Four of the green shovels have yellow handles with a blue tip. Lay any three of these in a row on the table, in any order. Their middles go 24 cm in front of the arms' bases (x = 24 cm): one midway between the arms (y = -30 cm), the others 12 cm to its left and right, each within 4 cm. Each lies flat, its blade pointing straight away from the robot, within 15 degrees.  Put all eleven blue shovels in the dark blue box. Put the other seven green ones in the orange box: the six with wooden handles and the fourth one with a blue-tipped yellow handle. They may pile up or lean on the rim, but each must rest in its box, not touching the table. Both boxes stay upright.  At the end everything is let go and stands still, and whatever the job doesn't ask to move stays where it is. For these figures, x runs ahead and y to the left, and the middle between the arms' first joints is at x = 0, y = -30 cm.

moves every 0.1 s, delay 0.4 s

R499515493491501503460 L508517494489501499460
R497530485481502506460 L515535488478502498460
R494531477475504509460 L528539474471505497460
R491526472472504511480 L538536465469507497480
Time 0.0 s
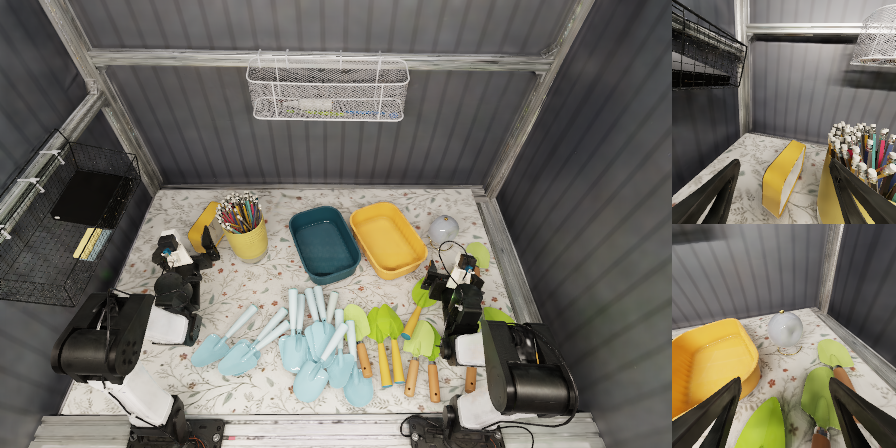C553 R571699367512519597598512485093 L405680378480485597598489518093

R488518472472505511490 L541532460470507498490
R489515471471506511500 L539533459470506499500
R488516467468507511500 L536537459468506501500
R489515463466508510500 L534537457467506501500
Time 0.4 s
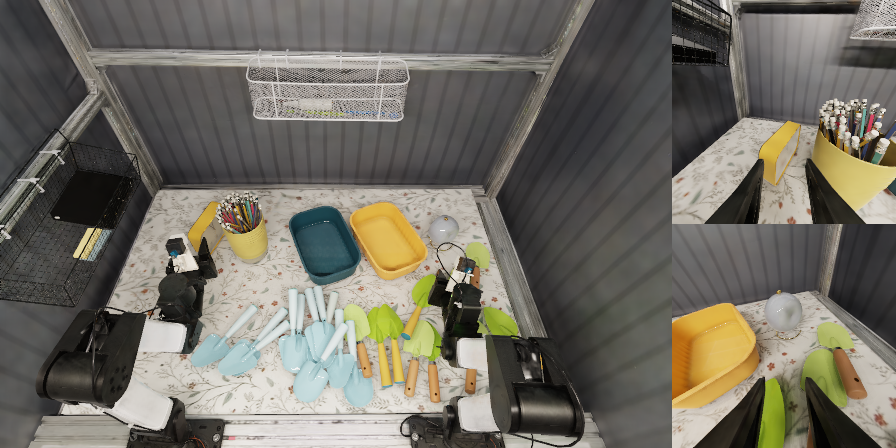C553 R571704364512531594598514483044 L409686374483499599598492517045

R488512460463509509500 L534530457467506502500
R488509457461509508500 L536521457468507502500
R487506454458510507500 L539518454466509502500
R487506451455511506500 L541519449464511503500
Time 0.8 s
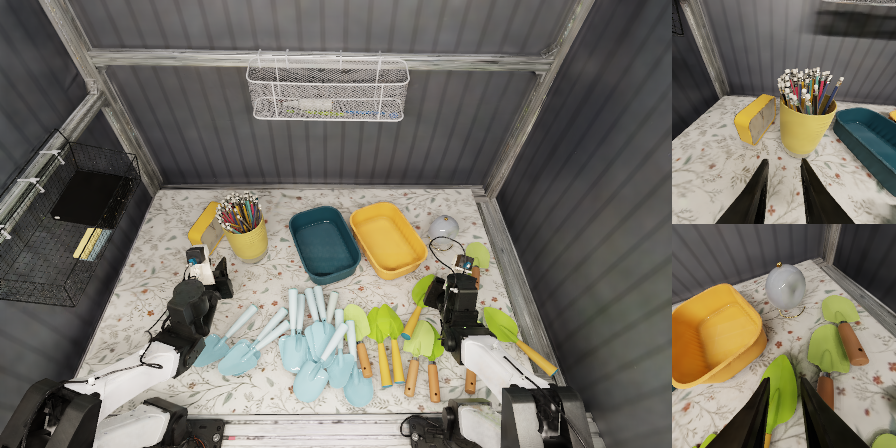C553 R566704358509554583595521476034 L426689360497525597600493505035

R485504451453511505500 L546517445461514505500
R485500452452511503500 L551517442459517506500
R484498461459510502500 L555516440458520506500
R484497468466508501500 L556515438458521506500
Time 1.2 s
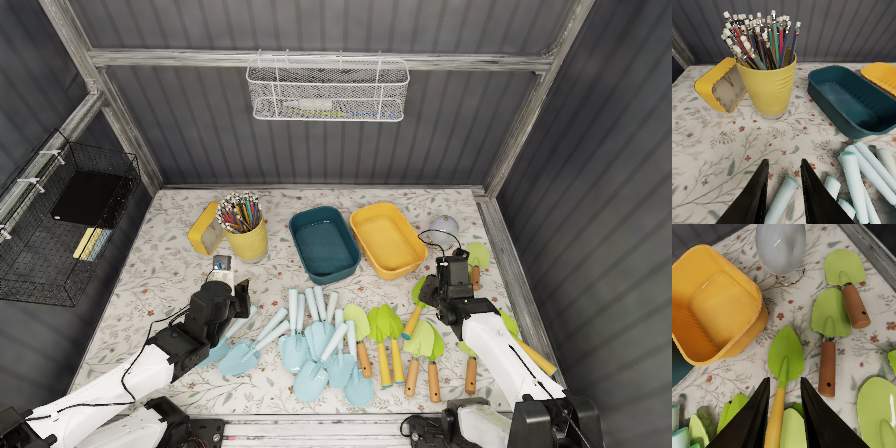C553 R560702353507578562591521464034 L442693348510552585600494492035

R486498474479504500500 L557512440460521506500
R487497480489500500500 L559510442462520506500
R492497483495500499500 L552507451470516505500
R496496488496500499500 L546505460477512504500
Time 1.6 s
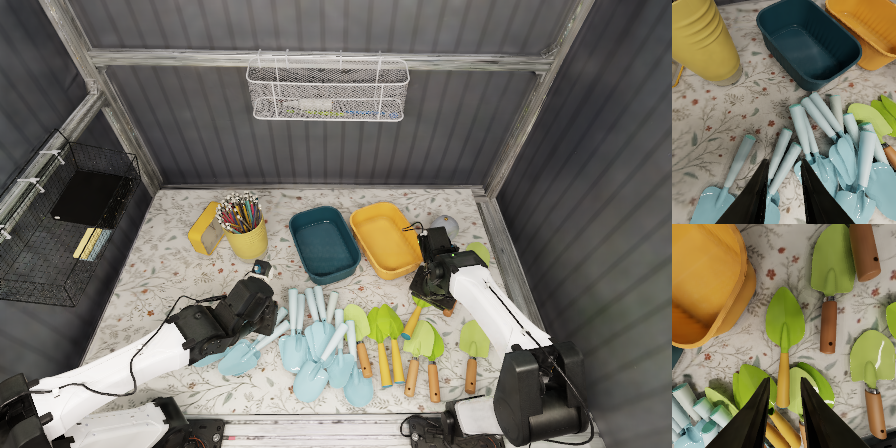C553 R554702348506596527586509451034 L462694333521579557596494473035

R500496490497501499500 L532502472487508503500
R501496491497501499500 L524499482493505501500
R501496492 L511497490497502501500
R501496492 L505496494
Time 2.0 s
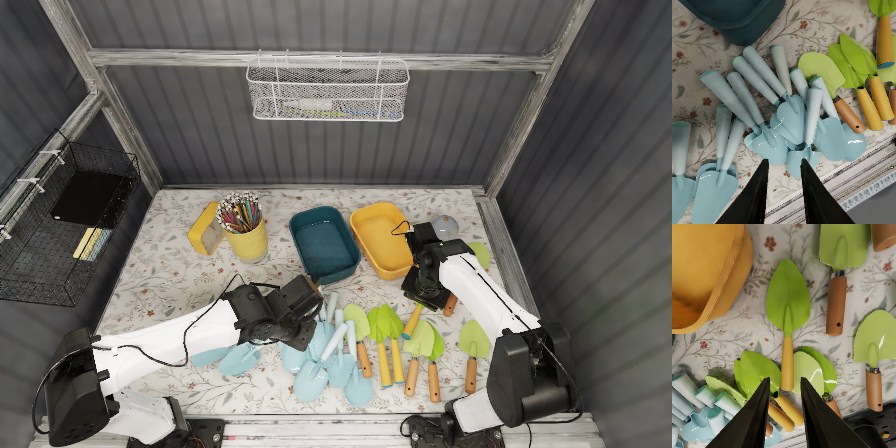C553 R550702345505598518586505450034 L480697320524593526589489456035

R501496493 L502496497
R500496496 L501496497
R500496499 L501496497
R500496501 L501496497
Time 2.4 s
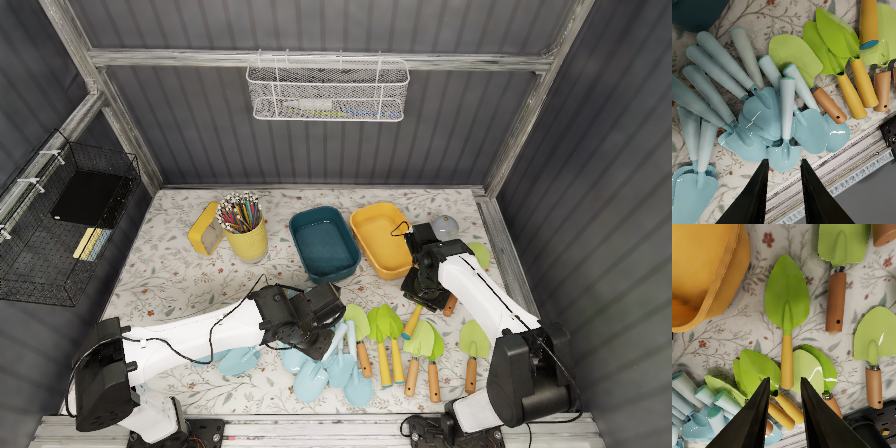C553 R550702344506599516586504449034 L489698314524596516586487450035

R500498501 L501498497
L500499498
hold
hold
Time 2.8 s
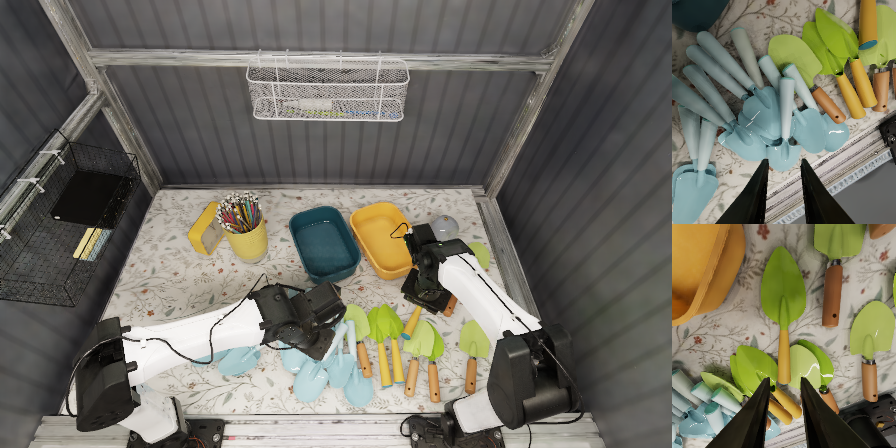C553 R550701342506599514586502449034 L489698314524596515586487451035

hold
hold
R498511509504499501500 L510509504501501496500
R496522517508498501500 L519518508503502493500
